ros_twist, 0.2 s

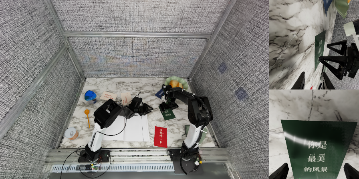R 334 -247 29, -2 -3 -100, 27 -96 2, 91. L 329 -106 40, 21 -88 -43, 11 -41 90, 29. Camera -141 52 868, 64 -2 -77, -2 -100 2

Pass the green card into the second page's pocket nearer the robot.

right_twist: {linear: {x: 0.002, y: -0.001, z: 0.001}, angular: {x: 0.00, y: 0.00, z: 0.00}}
right_gripper: {position: 0.092}
left_twist: {linear: {x: 0.000, y: 0.001, z: 0.000}, angular: {x: -0.02, y: 0.00, z: -0.02}}
left_gripper: {position: 0.028}
